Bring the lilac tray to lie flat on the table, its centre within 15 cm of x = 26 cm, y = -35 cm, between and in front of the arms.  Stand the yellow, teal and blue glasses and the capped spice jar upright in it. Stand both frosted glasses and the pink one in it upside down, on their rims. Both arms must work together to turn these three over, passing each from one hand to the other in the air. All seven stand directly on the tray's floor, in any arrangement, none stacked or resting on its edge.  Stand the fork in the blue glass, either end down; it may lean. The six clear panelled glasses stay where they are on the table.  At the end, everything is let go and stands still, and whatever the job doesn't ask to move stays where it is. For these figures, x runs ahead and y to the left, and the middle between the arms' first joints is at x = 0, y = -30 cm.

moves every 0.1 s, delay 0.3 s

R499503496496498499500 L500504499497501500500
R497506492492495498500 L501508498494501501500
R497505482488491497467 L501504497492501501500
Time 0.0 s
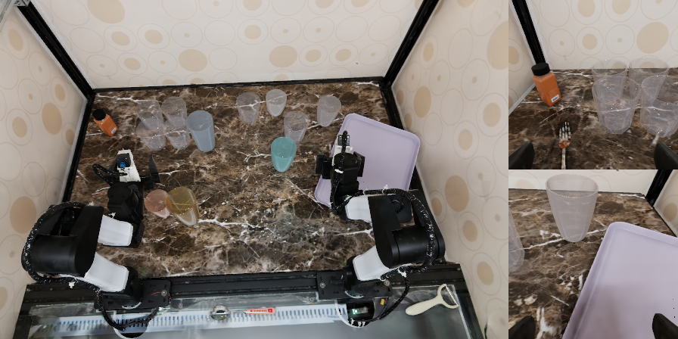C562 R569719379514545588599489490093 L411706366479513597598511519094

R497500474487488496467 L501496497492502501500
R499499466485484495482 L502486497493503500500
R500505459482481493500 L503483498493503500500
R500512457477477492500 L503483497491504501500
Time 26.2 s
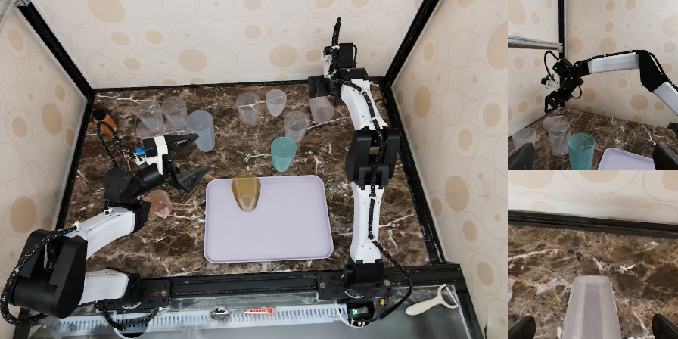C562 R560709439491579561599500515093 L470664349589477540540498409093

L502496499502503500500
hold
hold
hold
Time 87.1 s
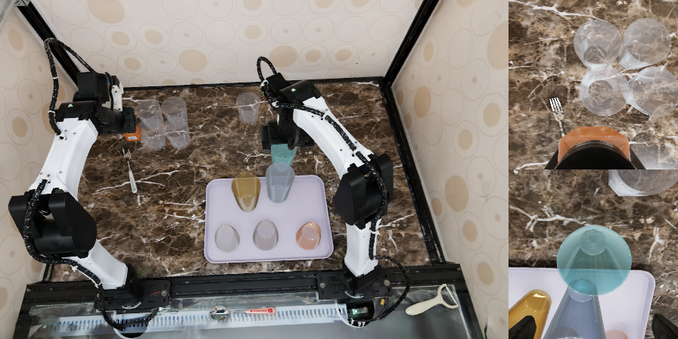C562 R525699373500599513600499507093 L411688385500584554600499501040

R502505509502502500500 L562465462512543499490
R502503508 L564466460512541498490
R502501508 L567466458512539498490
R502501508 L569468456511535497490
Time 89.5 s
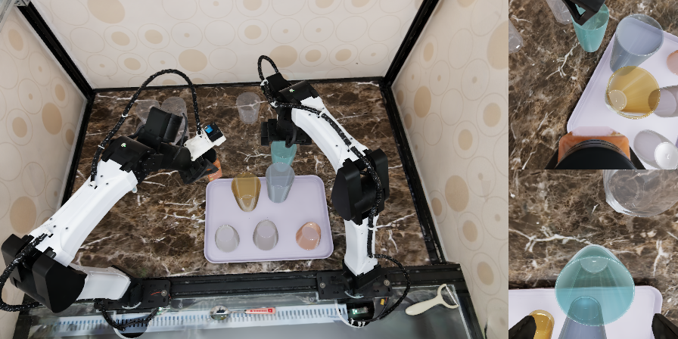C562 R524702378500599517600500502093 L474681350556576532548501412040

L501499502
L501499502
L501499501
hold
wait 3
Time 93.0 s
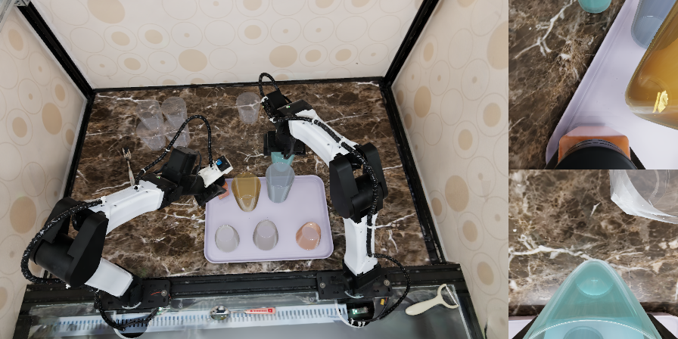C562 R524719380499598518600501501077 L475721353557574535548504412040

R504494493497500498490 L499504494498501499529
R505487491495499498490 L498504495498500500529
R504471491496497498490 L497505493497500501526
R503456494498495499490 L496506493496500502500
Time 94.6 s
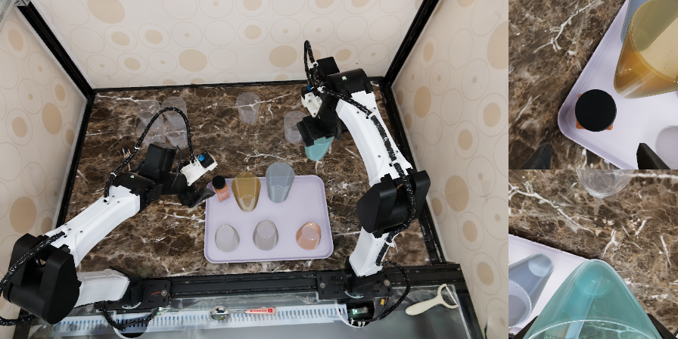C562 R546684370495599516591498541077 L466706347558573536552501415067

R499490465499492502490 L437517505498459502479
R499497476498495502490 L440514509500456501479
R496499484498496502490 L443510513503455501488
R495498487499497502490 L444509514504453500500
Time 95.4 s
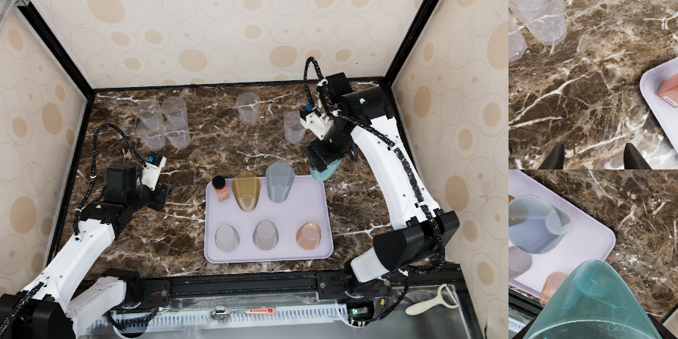C562 R546677351493599514582498557077 L434710347524572565594500466047

R495492492501498503490 L438518522507461500500
R497495493 L438524521506464501500
R499499496 L447528519505471502500
L457529517504477503500
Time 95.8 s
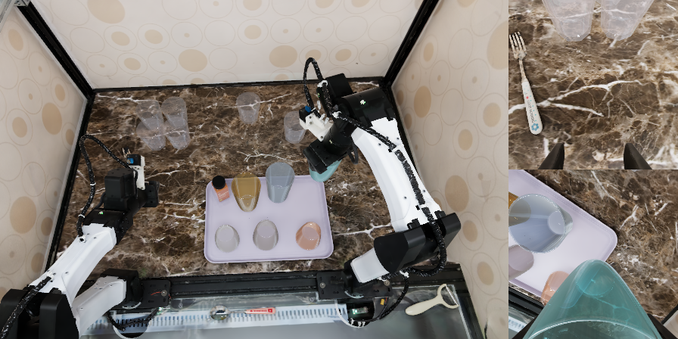C562 R546676350491599515581498559077 L420716350498570571600499504047

L471523516504484503500
L478518516505488504500
L483511513505491504500
L484510510504492504500
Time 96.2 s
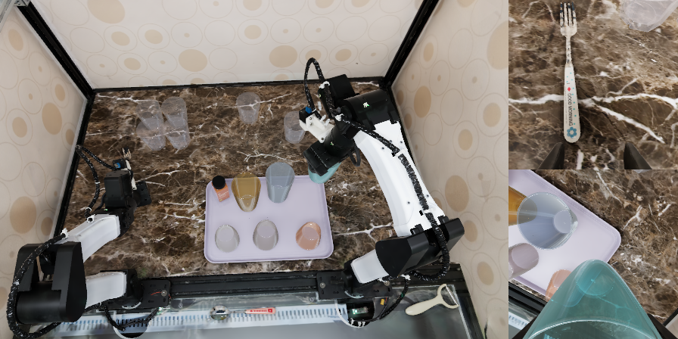C562 R545675348489598515580500559077 L408729353482572567596499528047

L485507506503493504500
L485506503501493504500
L486503501501494503500
L487504498499494503500
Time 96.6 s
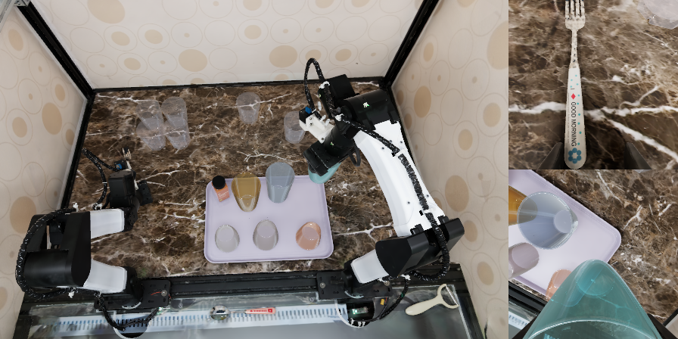C562 R545675348489598514580500559077 L406735356479571567595498531047

L488504496498494503500
L490504496498495503500
L490504496498495503500
L490504496498495503500
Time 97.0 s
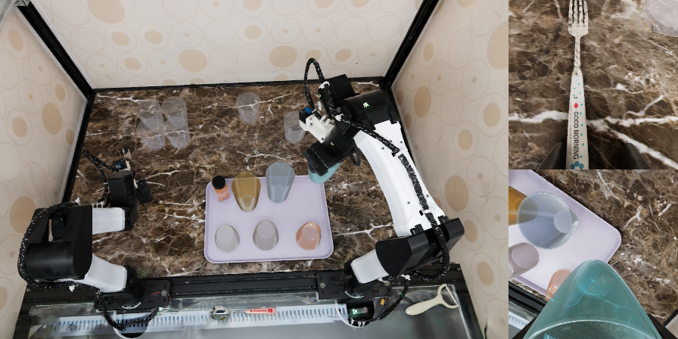C562 R545675348489598514580500560077 L405736357478570568595498532047

L491504496498495503500
L492503496498496502500
L494503496498497502500
L497503496
L499503497
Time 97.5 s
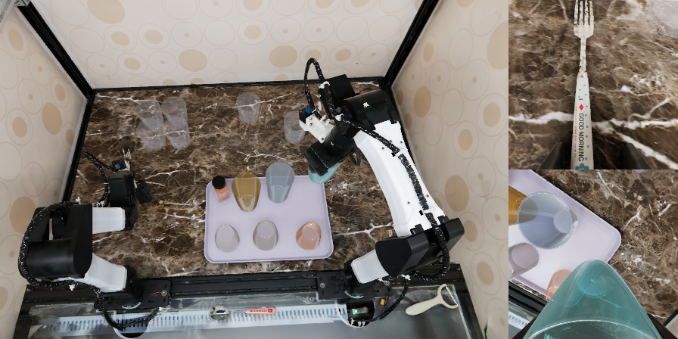C562 R545675348489598514580500560077 L404736357476569568594499534046

L501503497
L501503498
L501503498
L501502498
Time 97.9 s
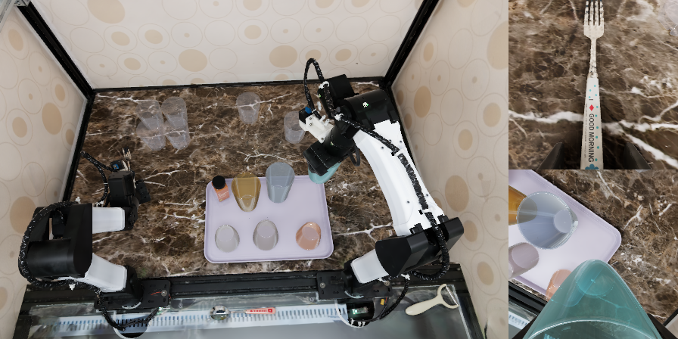C562 R545675349489598514580500560077 L402736357473569567593501537046

L501503498
L501503498
L501502498
L501502498
L501502498
R499503504502500501490 L501502498499501500460
R497507507503500501490 L501502498499501500460
R497516508504500501490 L503503498499501499474
R497523507504500502490 L504502499499501498485
R498530506504500502490 L504504497498501498485
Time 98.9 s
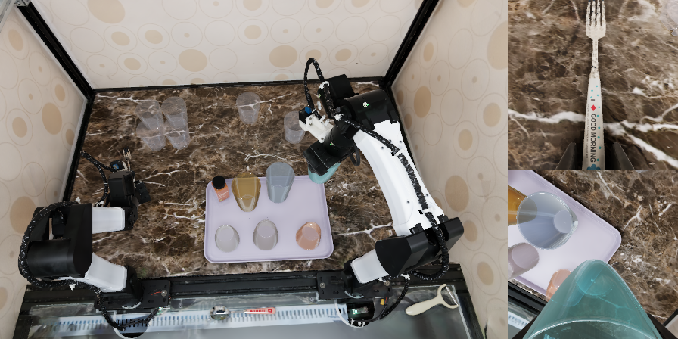C562 R545675349489598514580500560077 L402736357472569567593502537021

R498532505505500502490 L503506495496501498485
R496534506506500503490 L504504492495501498490
R496535506507500503490 L504501489493501498490
R496536508507500503490 L504492487492501498490
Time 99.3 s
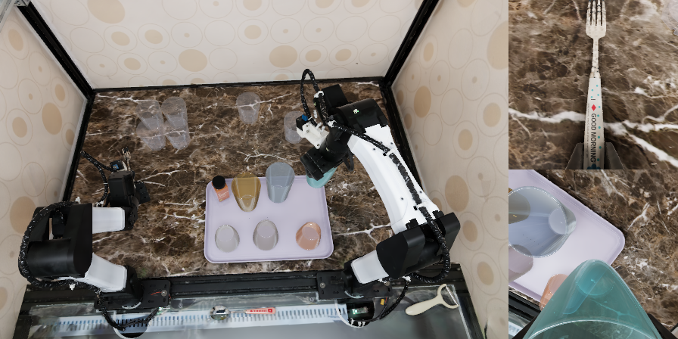C562 R545685349490599512580501560077 L402736357471569567593502538016

R496535508507500504490 L504483487492501498490
R496535508506500504490 L505469490493501496490
R496535506505499503490 L505457496496500495490
R496530505505499503490 L509445500499499494490
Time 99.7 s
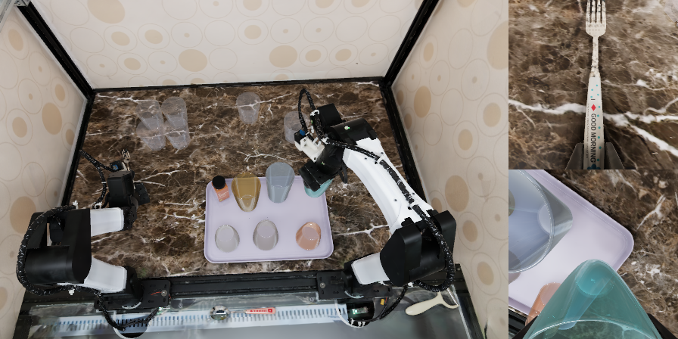C562 R545700348490599511580501560077 L402735354472572563593504537016

R497527505505499503490 L511438502501498494490
R497521505504500503490 L519438499500497493490
R497518504503500502490 L526439495499497491490
R498513503 L533441490497497490490
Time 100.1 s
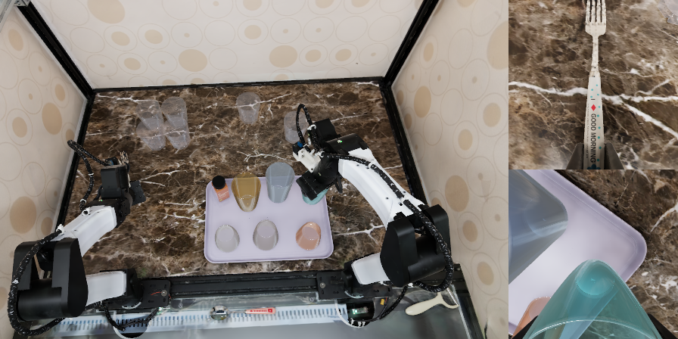C562 R545712348490599511580501560077 L403725350474579556593503538016

R498513501501500502490 L535442486496496489490
R499510499 L540444483495496486490
R499507500 L543446481494495484490
R499504500 L548448478492495481490
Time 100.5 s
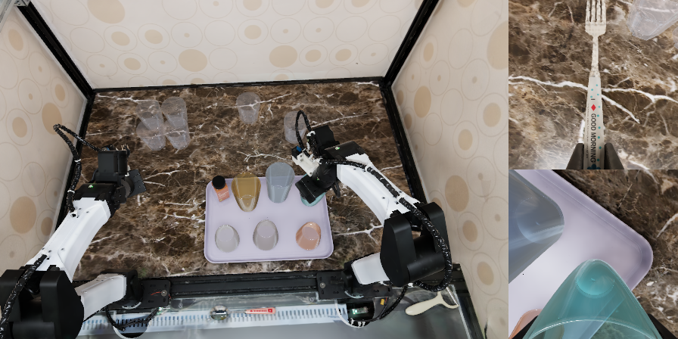C562 R545717348489598514580501560077 L411709349480583552592498538016

R499503500 L553450477489495479490
R499503499499500501517 L556455476486495477490
R500503498499500501517 L558457474484495475490
R501504496498500500516 L559457472482495473490
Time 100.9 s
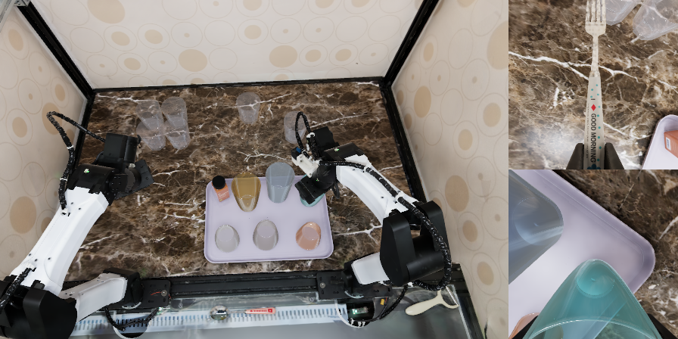C562 R545718348488598514580501560077 L425694345491589544591489540016

R502504493497500500500 L561455471482495472490
R503497491496500499500 L563454472481495471490
R504489489496500499500 L564453471480495470490
R504476491 L564452471480494471490
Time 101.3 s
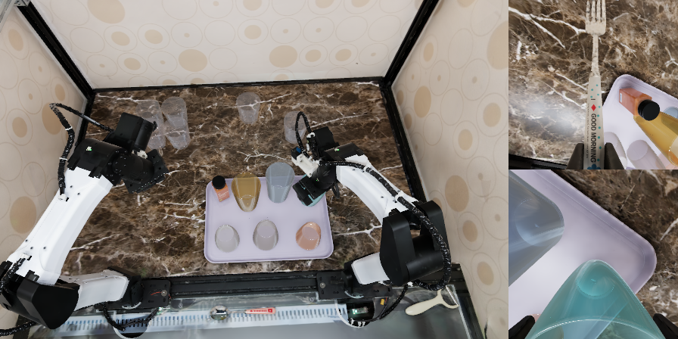C562 R544718348488598514580502560093 L442682339511595529586476545016

R503463496500501500500 L565450471481494471490
R502457500503502501500 L568449471482495473490
R504459497504503501500 L569448472484495473490
R508458497507507501500 L571450475486497476490
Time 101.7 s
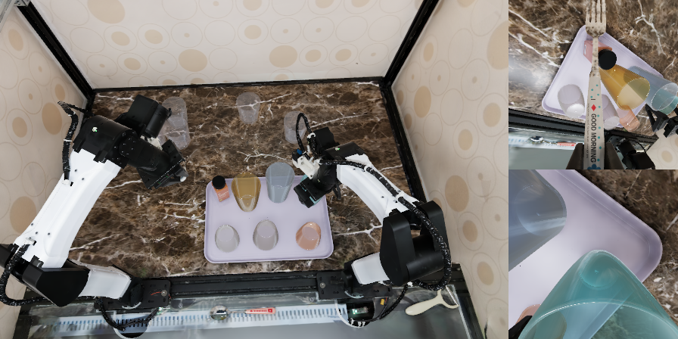C562 R545717346489599510580503560093 L461670334534593513576465555016

R512455500511511502500 L573452476488498477490
R519450505518517504500 L572459483491499479490
R525448509523522505500 L569467488494500481490
R530451510527525505500 L560478499496500483490
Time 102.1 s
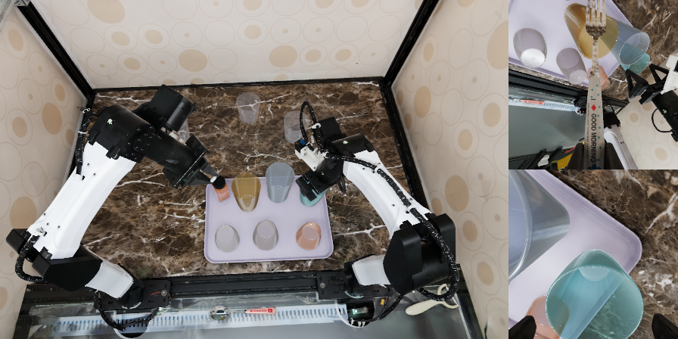C562 R546706347487598516581501559093 L481659327552585501567459562016

R531457511530527506500 L554485506498500484490
R531465511530528506500 L542495512499500486490
R532468512530528507500 L534501514500500487490
R532467515530526507500 L525501511500500488490
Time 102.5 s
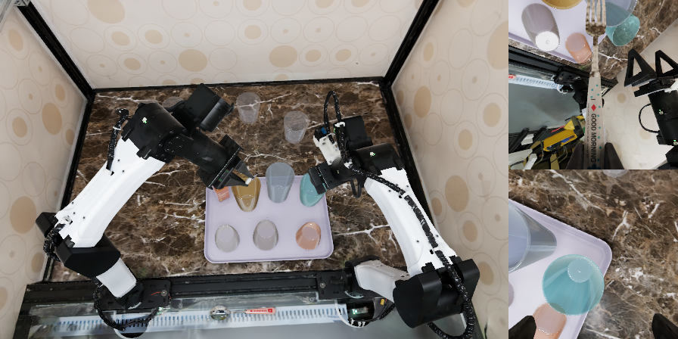C562 R552691349485591540591496542093 L500656325560580493563458566016

R534465516530524507500 L519500509500501490490
R536466516527521506500 L516491506502501490490
R538466516525519504500 L513485504502502490490
R535472515520515503500 L511484502502501491490
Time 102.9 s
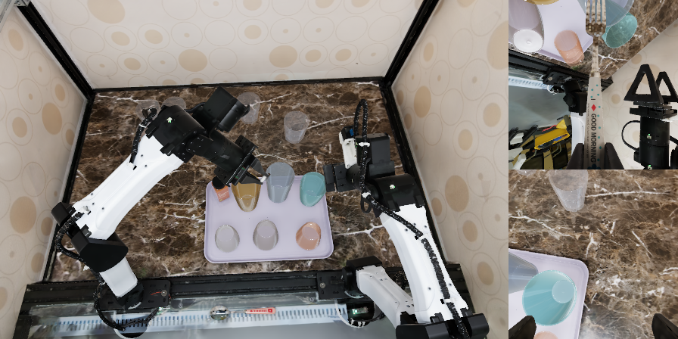C562 R562685350492577563598495518093 L507662328562578491561459568016

R529478514516511502500 L510484501502501491490
R517485511512506502500 L509484502502501491490
R508491508510503501500 L509484501502502492490
R502491507508501500500 L507486501502501493490
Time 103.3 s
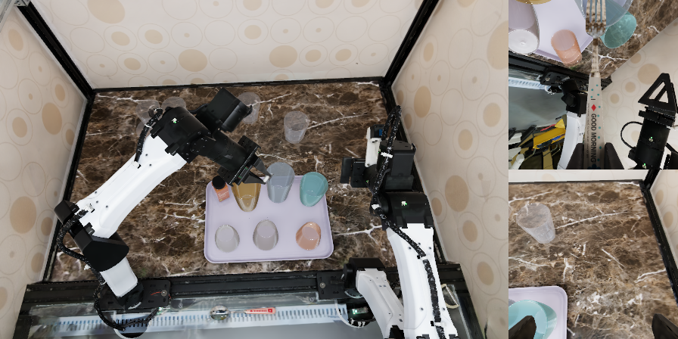C562 R574680352503565576600498497093 L508663329563577491560459568016

R501488506508501500500 L504488501502501495490
R502484506508501499500 L503490501502500496490
R502485506508501499500 L501492500502500497490
R501485505508501500500 L500493500
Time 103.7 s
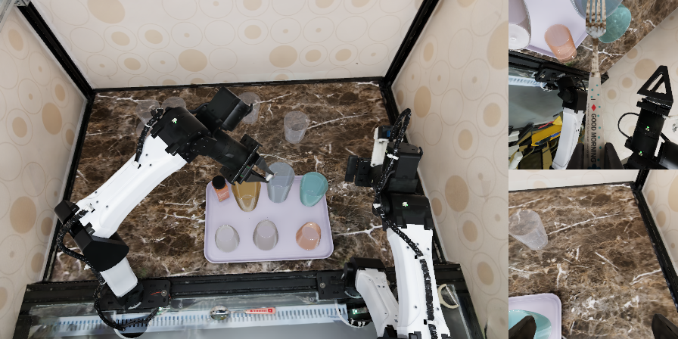C562 R577681353505563577600500493093 L510662330567574491559456568016

R501486505508501500500 L498494499
R501488504506501500500 L498495499
R501492503504501500500 L497495499
R501497502 L498496499
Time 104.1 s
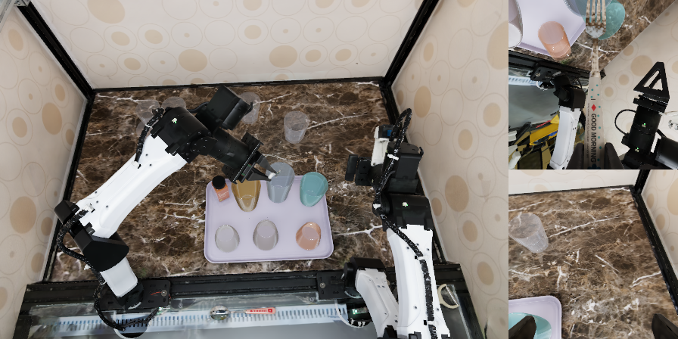C562 R577680354505561579600500493093 L511661330568572491558454567016

R501498501 L498496499
L498498500
hold
hold
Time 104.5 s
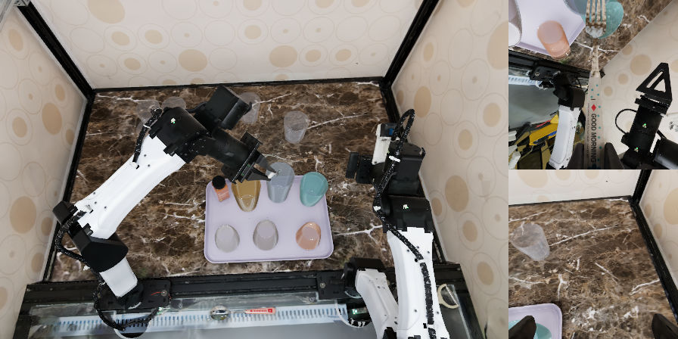C562 R577678355505557582600500493093 L511660330569572492558453567016

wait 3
L502504501498501500490
L505507503497502499490
L507516508494503500490
L510525512492503501490
L513540517490503503490
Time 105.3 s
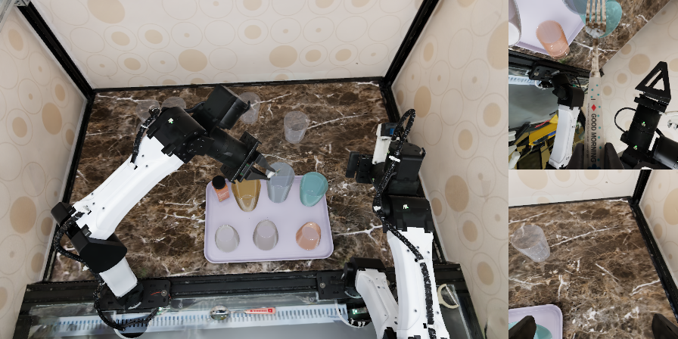C562 R577678355505557582600501493093 L510659330569572492557452567016

L515550518489503505490
L515555518489503506490
L514557517489503506490
L512557515488502506490
